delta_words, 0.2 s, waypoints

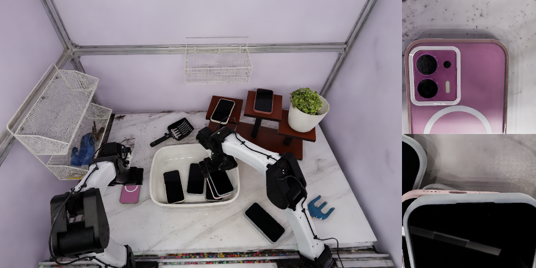R 66 822 472, 2 100 7, 94 -4 34, 88. L -293 824 434, 3 95 30, 100 -4 2, 88. Camera 878, 0 77 64, 100 0 0

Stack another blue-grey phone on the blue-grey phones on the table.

R down 10 near 1 tipnear 2 open 1 L left 4 up 16 away 10 tipaway 3 tipleft 2 open 1
